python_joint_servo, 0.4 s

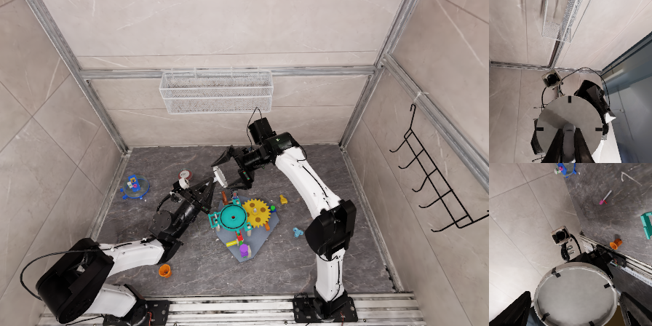R joints 26 113 118 -65 -57 59, 336 18 304, -13 88 -46, -37 -48 -80, 88. L joints -36 84 26 76 3 -102, 321 56 287, 73 -60 32, -12 35 93, 9. Camera -104 -50 896, 64 0 -77, -2 -100 -1
right.servo_j([0.455, 1.977, 2.058, -1.138, -0.988, 1.033])
right.gripper.move(0.088)
left.servo_j([-0.633, 1.465, 0.449, 1.330, 0.053, -1.772])
left.gripper.move(0.009)

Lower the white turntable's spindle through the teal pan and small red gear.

right.servo_j([0.455, 1.974, 2.056, -1.139, -0.988, 1.033])
right.gripper.move(0.067)
left.servo_j([-0.633, 1.465, 0.449, 1.331, 0.052, -1.772])
left.gripper.move(0.000)
